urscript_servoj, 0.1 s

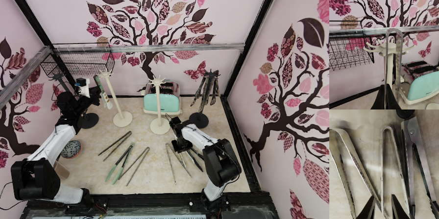R joints 24 97 65 -59 0 9, 260 -183 57, -1 -1 -100, 26 -96 0, 25. L joints 2 87 68 20 26 1, 482 245 358, 92 -40 1, -40 -92 -3, 3. Camera -108 -95 883, 64 0 -77, -2 -100 -2
servoj([0.4206, 1.6937, 1.1271, -1.0244, -0.0045, 0.1647]) # right
rq_move(185) # right
servoj([0.0342, 1.5202, 1.1793, 0.3420, 0.4506, 0.0092]) # left
rq_move(246) # left

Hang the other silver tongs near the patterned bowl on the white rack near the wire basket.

rq_move(183) # right
servoj([0.1200, 1.6066, 1.2741, 0.3358, 0.6982, 0.0064]) # left
rq_move(255) # left
